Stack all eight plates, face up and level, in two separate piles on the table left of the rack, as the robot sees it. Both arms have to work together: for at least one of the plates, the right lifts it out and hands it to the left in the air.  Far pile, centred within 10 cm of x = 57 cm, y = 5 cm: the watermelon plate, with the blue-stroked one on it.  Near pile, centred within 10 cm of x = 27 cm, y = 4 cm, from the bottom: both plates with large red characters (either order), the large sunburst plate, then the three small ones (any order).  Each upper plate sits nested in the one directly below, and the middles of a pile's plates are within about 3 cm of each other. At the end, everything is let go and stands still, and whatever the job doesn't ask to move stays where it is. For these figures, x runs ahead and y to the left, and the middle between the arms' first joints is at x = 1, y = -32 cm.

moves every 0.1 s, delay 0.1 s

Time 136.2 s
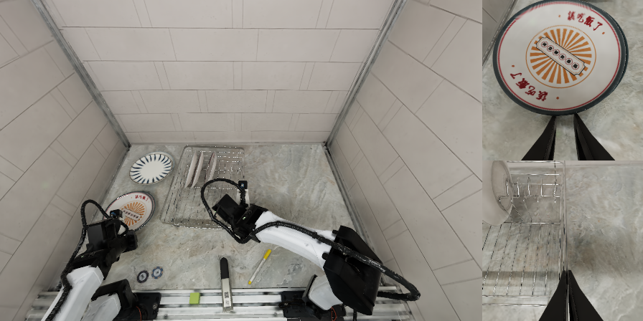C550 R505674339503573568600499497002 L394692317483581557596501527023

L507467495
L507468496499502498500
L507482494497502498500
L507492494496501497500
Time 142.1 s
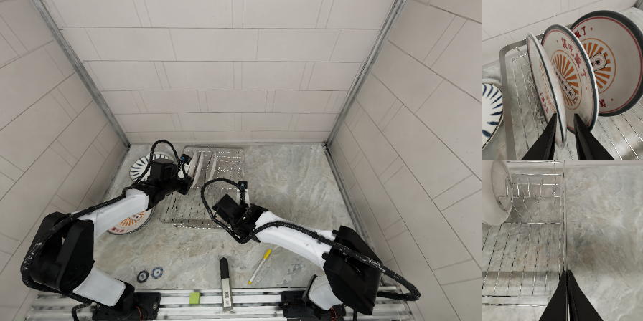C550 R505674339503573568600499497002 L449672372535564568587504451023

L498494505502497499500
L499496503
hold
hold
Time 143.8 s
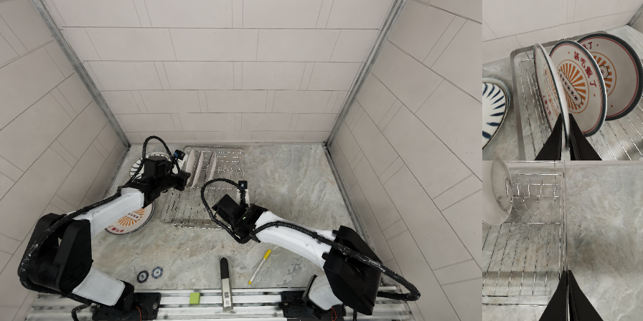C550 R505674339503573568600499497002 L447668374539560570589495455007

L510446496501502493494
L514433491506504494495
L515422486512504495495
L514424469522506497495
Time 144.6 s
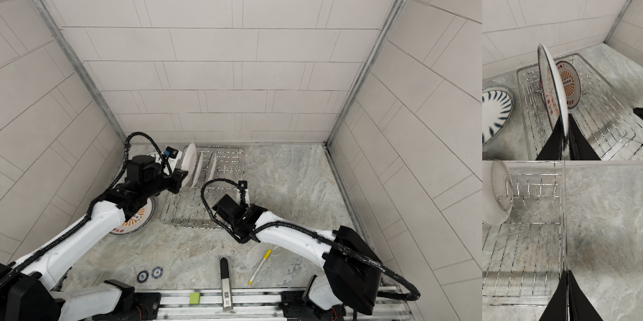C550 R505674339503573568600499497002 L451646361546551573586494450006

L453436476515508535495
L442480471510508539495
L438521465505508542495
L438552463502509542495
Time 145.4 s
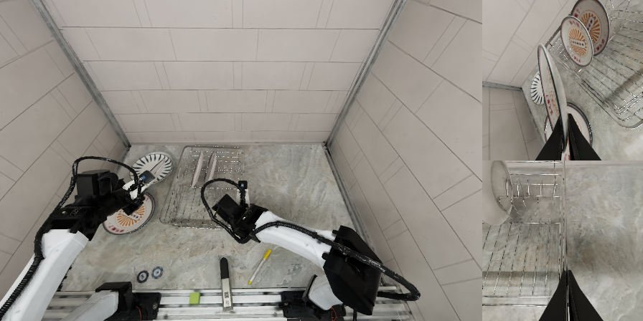C550 R505674339503573568600499497002 L418648343519566573565547440006

L447543477510516541495
L447538483511516540495
L450535487511517539495
L463521494511517533495
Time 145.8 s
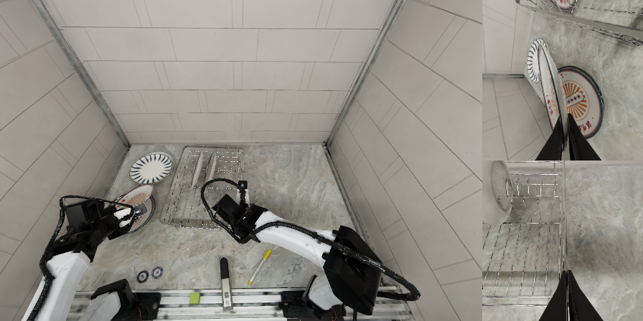C550 R505674339503573568600499497002 L396672329497572570538565434006

L473510501511517528495
L487493509512515519495
L496485513512512513495
L501483513511509508495
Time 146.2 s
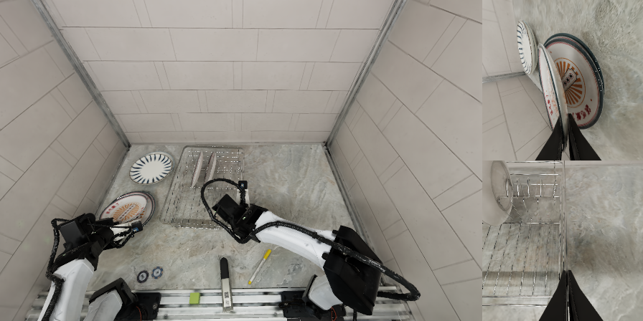C550 R505674339503573568600499497002 L387681325488570571516572432006

L503486510509507505495
L504489508507506503495
L504490507507505502495
L503491506506504501495
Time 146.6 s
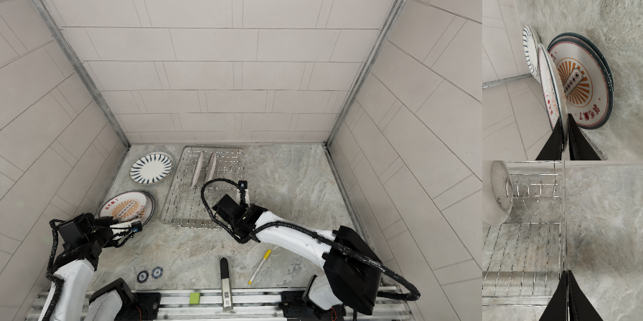C550 R505674339503573568600499497002 L387679327488566574510575435006

L502493504504503500495
L501496502
hold
hold
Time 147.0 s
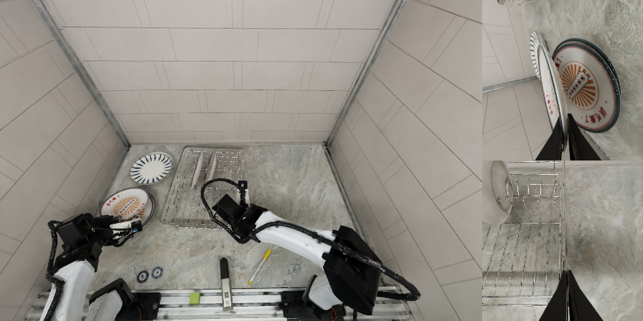C550 R505674339503573568600499497002 L388677328491563577507578438006

hold
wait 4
L497510500503500500495
L496520500505500501495
L495529500507501501495
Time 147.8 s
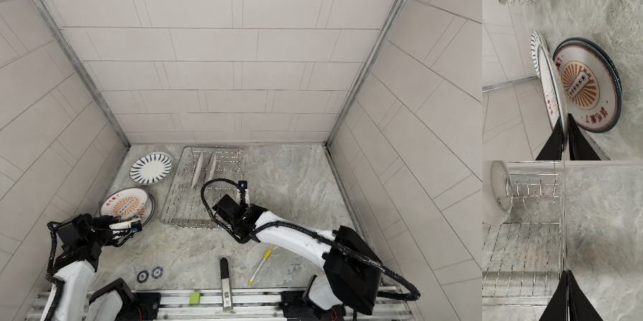C550 R505674339503573568600499497002 L387678328490561578508579439006

L497532501508503501495
L497520504508503502495
L498508507508503503495
L499501506505503503495
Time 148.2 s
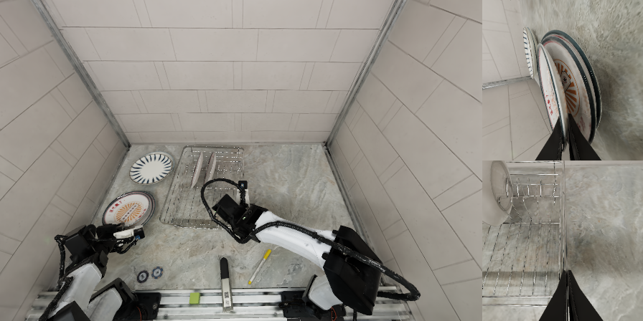C550 R505674339503573568600499497002 L386688327491558581509581442006

L501501503503502502495
L502503501498502501514
L503506500494501500513
L503507498490501498510
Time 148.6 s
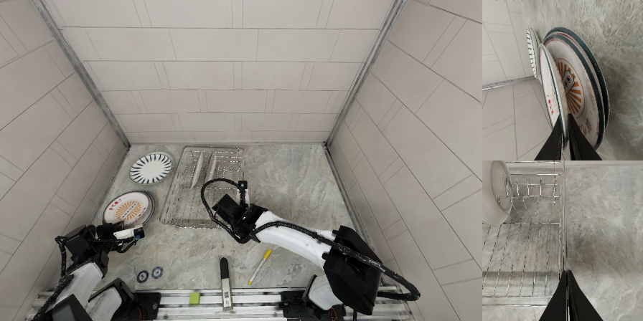C550 R505674339503573568600499497002 L385688328491556583506583445013

L501507497487500498500
L500507494485499498500
L501510490484498498500
L503512484483497497500
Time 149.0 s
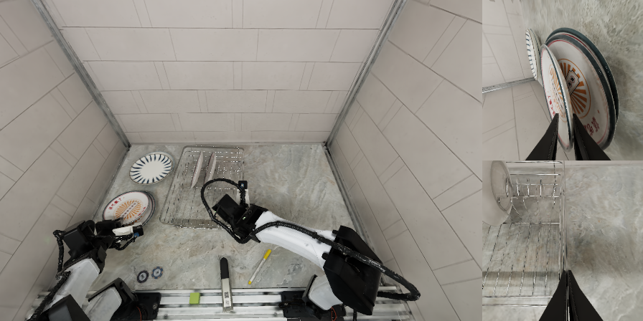C550 R505674339503573568600499497002 L385686329492559581505581442018

L504513479483497497500
L505510472484497497500
L506507467485497497500
L506508464487497497500
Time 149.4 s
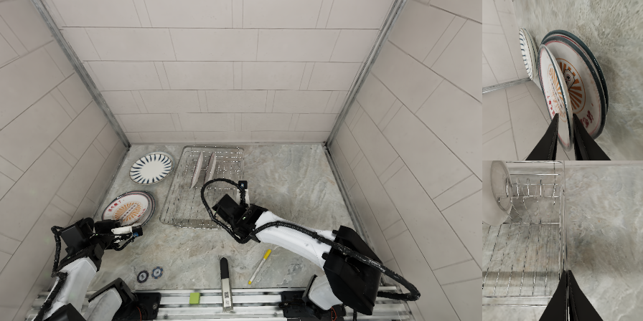C550 R505674339503573568600499497002 L385685327492565576506576436018

L506511463487496496500
L508516471488498495500
L511517479489500494500
L510517486490501494500
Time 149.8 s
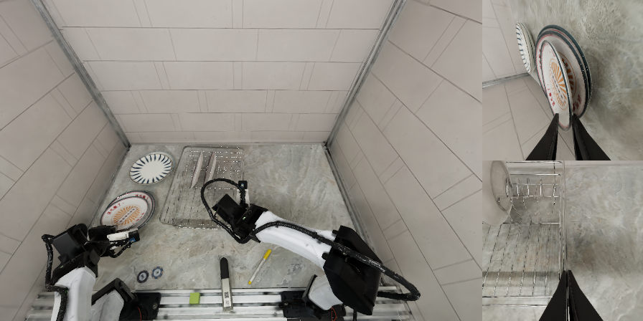C550 R505674339503573568600499497002 L384683320487567573507574434018

L509515488491500494500
L508514489492500495500
L508513489492500495500
L507512490493500495500
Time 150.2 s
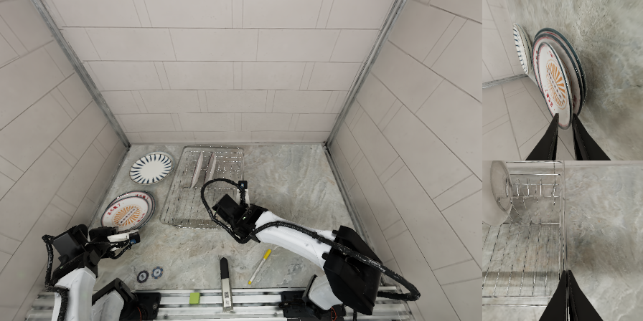C550 R505674339503573568600499497002 L385684319488569572508573432018

L505510492494500496500
L503506495496500498500
L501502498
hold
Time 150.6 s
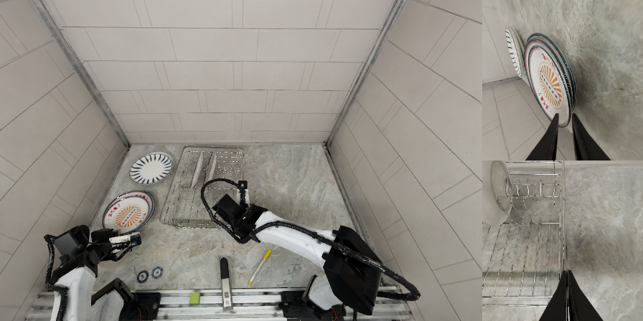C550 R505674339503573568600499497002 L387686317491572569510569428018

L501502498
L501502498
L500502498
L499502499
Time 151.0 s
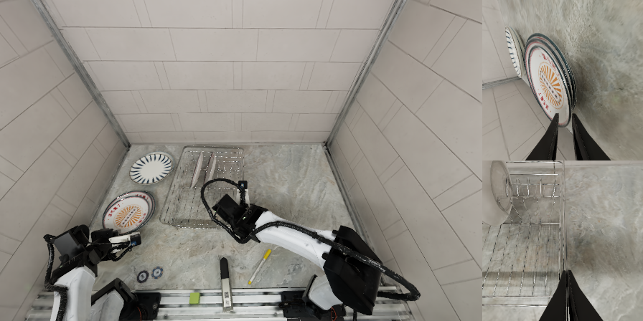C550 R505674339503573568600499497002 L387686317491573568510569428018

hold
hold
hold
hold
hold
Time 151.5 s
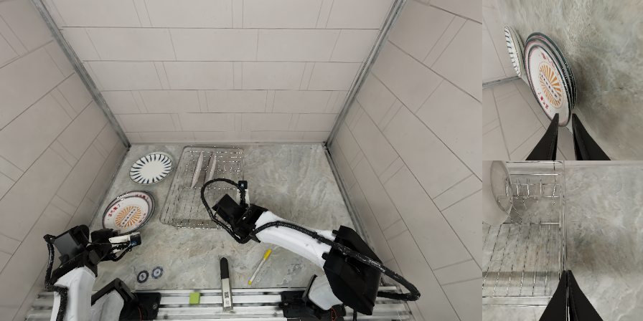C550 R505674339503573568600499497002 L387686317491573568510569428018

L503489498500499498509
L505477496500498497509
L521459508500494489505
L535446521500490481500
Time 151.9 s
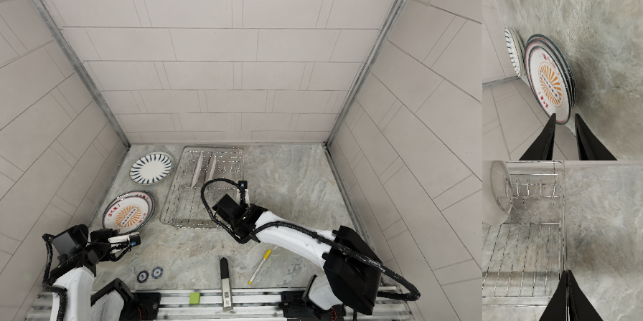C550 R505674339503573568600499497002 L387683317491573568511568428026

L552446531498486471500
L554454532495479464500
L557471534493473460500
L559480538493470459500
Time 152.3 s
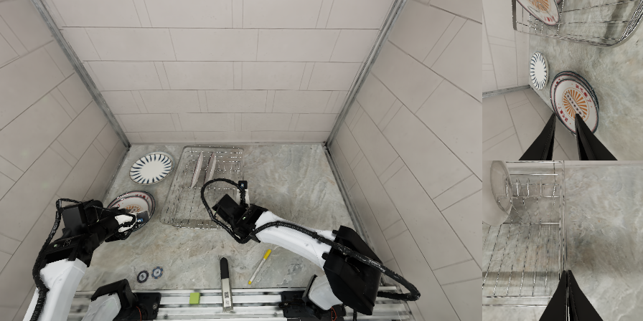C550 R505674339503573568600499497002 L403665327504572570522567429026

L561486542494469459500
L561483550498468460500
L563479557501468460500
L566473561504468460500
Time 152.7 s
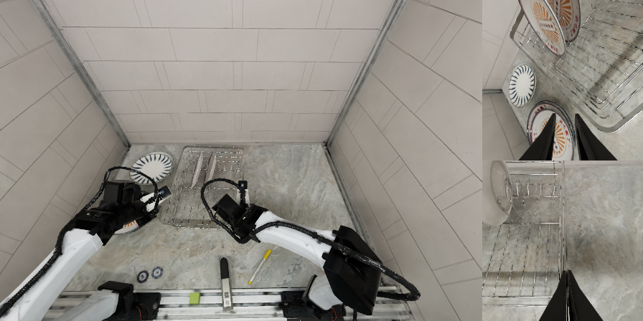C550 R505674339503573568600499497002 L428664338520577561560540430026

L564475563505471461500
L561477564506473463500
L543485556506479472500
L528491548507485481500
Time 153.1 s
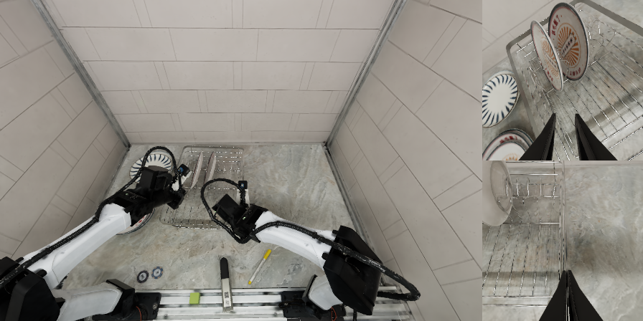C550 R505674339503573568600499497002 L447663352528572563581518444026

L513488533508490488500
L507485522508493492500
L504481516508495494500
L503483513507497495500
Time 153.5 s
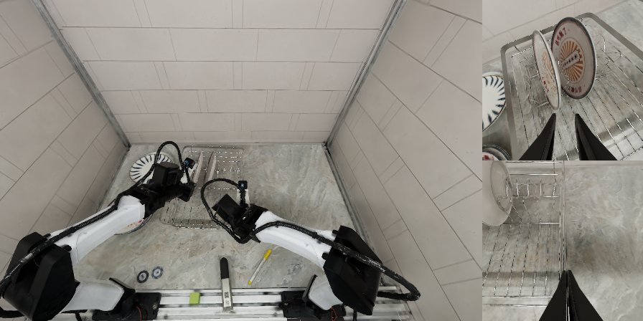C550 R505674339503573568600499497002 L454666361529569566588508453026

L502484512506497496500
L502486510505498497500
L502488509504499498500
L501492506503499499500
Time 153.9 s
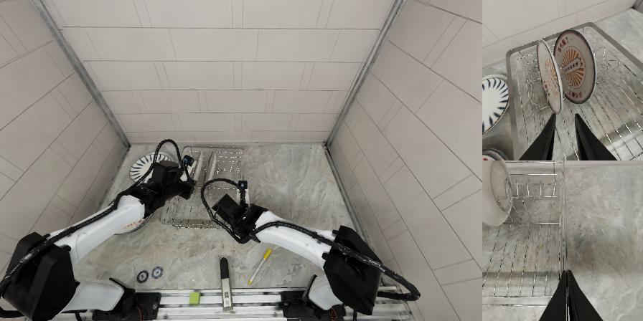C550 R505674339503573568600499497002 L454663363530565570589506455026

L501498503
hold
L499503500
L499502499
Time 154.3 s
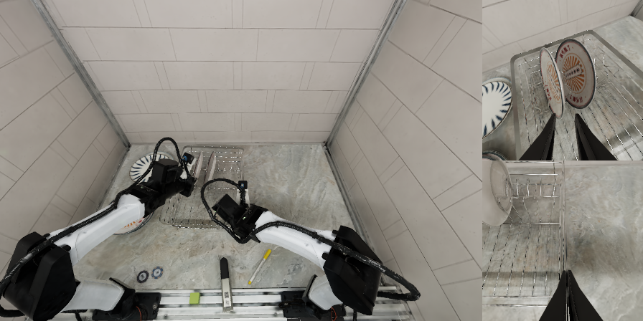C550 R505674339503573568600499497002 L454661364530563572590507457026

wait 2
L499507505500501500500
L498513511500502499500
L503518516
L505520519
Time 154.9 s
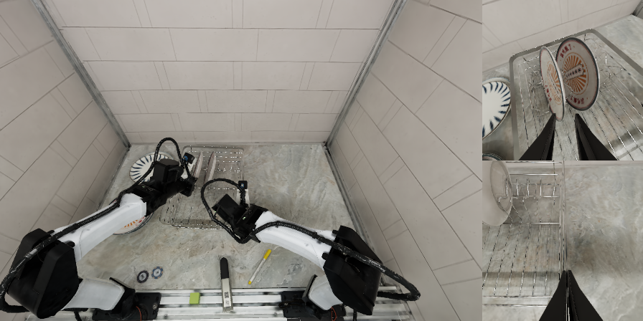C550 R505674339503573568600499497002 L454663366529563572590507457026

L509516519501503499500
L511509519502504499500
L508500514503503498500
L505495509503503499500
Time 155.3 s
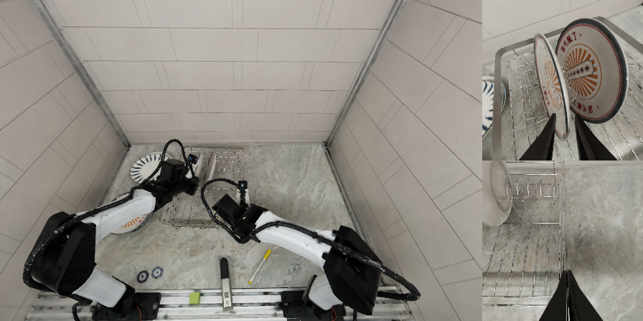C550 R505674339503573568600499497002 L456671371529565570590506457026

L503494504503503499500
L502495502502503499500
L502496501501503500500
L502497501
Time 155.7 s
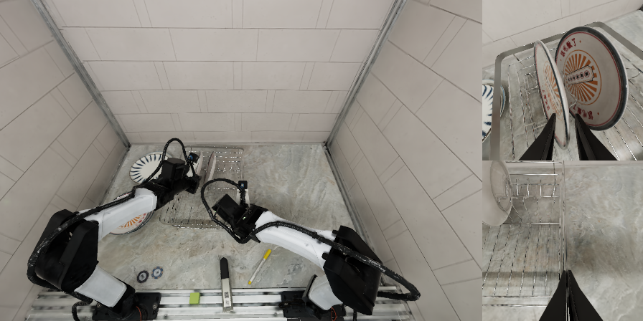C550 R505674339503573568600499497002 L456670373530564571590506457026

L501498501
hold
hold
hold
